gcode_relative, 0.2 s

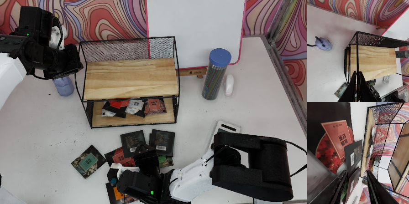R 219 13 33, 89 15 -42, 42 6 91, 45. L 399 183 241, 52 -32 -79, -1 -93 37, 4. Camera -120 -1 790, 57 -3 -82, -6 -100 -1

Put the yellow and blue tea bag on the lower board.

T1 G91 G1 X3.8 Y-2.4 Z-0.8 A-0.2 B-0.1 C-0.1 S46.1
T2 G91 G1 X0.0 Y0.0 Z0.0 A0.0 B0.0 C0.0 S0.0
